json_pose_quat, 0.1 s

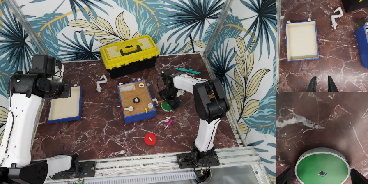R 325 -215 21, 1 0 -100, -87 -49 -1, 94. L 273 285 301, 48 0 -88, 0 -100 0, 21. Camera -139 -7 882, 55 -3 -84, -8 -100 -1
{"right": {"position": [0.325, -0.215, 0.021], "rotation": [0.003, -0.863, 0.505, -0.005], "gripper": 0.094}, "left": {"position": [0.273, 0.285, 0.301], "rotation": [0.002, -0.969, -0.001, -0.249], "gripper": 0.021}}

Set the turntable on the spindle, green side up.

{"right": {"position": [0.323, -0.214, 0.018], "rotation": [0.004, -0.865, 0.501, -0.004]}, "left": {"gripper": 0.020}}
